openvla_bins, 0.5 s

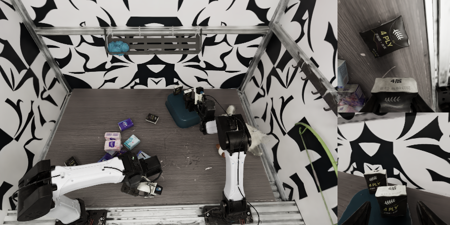R 125 -98 1033, -39 -70 61, 92 -27 27, 62. L -146 308 772, -13 54 83, -30 78 -55, 37. Camera 879, 2 -61 -79

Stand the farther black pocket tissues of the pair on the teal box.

134 137 115 123 130 130 180 150 82 140 138 136 101 91
